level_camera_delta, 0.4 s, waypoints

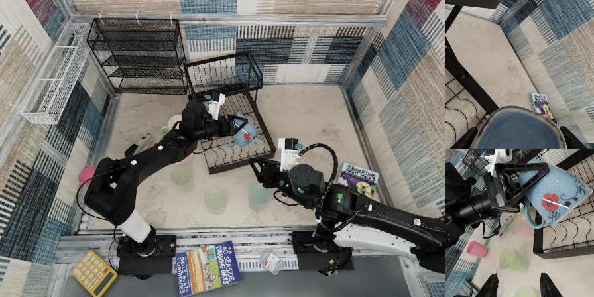R 93 655 341, -64 30 71, 67 67 32, 37. L 43 686 513, 87 27 42, 46 -75 -48, 72. Camera 920, -1 86 51, 100 2 0

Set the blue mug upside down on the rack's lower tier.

R529540488482485453499 L539537518527514521459
